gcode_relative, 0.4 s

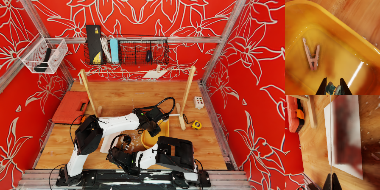R 136 139 46, 50 66 -56, -15 -57 -81, 1. L 257 -131 74, 21 -37 -90, -87 -50 0, 21. Camera -124 -54 871, 64 1 -77, 1 -100 -1

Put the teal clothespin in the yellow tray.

T1 G91 G1 X0.3 Y0.1 Z0.4 A0.2 B-0.1 C-0.1 S0.0
T2 G91 G1 X-0.7 Y0.4 Z-1.4 A-0.1 B0.2 C0.1 S11.0
